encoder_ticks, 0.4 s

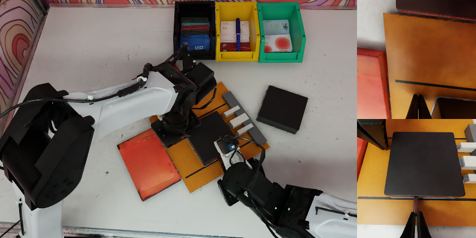R joints 61 80 21 8 21 22, 199 -71 30, 61 36 -70, 51 -86 0, 6. L joints -44 120 84 -57 0 -79, 277 49 18, -3 4 -100, 59 -80 -5, 0. Camera 18 3 696, 42 6 -91, 2 -100 -5
2739,2954,2285,2144,2284,2297,6,1549,3410,3007,1401,2043,1148,0

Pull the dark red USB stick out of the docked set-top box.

2708,2965,2287,2159,2271,2274,0,1539,3448,3095,1372,2058,1133,0
